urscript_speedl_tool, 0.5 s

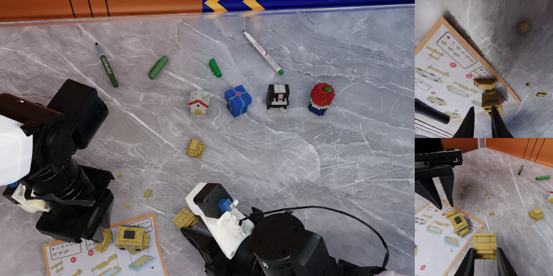R -4 616 251, -70 42 57, 63 0 78, 26. L -144 645 258, 20 98 -9, 33 2 94, 20. Camera 703, 2 84 54, 100 -2 0

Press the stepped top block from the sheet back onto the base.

speedl(in_tool([0.000, 0.000, 0.000, 0.00, 0.00, 0.00]), a=5) # right
rq_move(255) # right
speedl(in_tool([0.010, 0.002, 0.034, 0.01, 0.01, -0.01]), a=5) # left
rq_move(147) # left
